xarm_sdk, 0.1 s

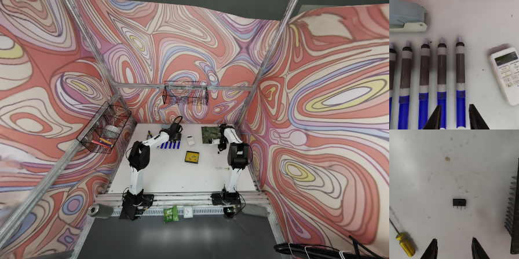R 367 -315 92, -4 -1 -100, 97 -22 -4, 40. L 480 76 104, 55 -5 -83, -10 -99 0, 31. Camera -135 -55 921, 66 -3 -75, -2 -100 3
right.set_servo_cartesian([366.5, -315.1, 91.6, -177.7, 1.3, 77.2])
right.set_gripper_position(370)
left.set_servo_cartesian([480.2, 76.2, 103.8, -179.8, -33.4, -5.9])
left.set_gripper_position(284)

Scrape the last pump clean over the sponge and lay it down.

right.set_servo_cartesian([365.5, -315.9, 103.9, -179.1, 1.1, 77.2])
right.set_gripper_position(368)
left.set_servo_cartesian([473.2, 77.7, 112.1, -179.5, -33.3, -6.3])
left.set_gripper_position(291)
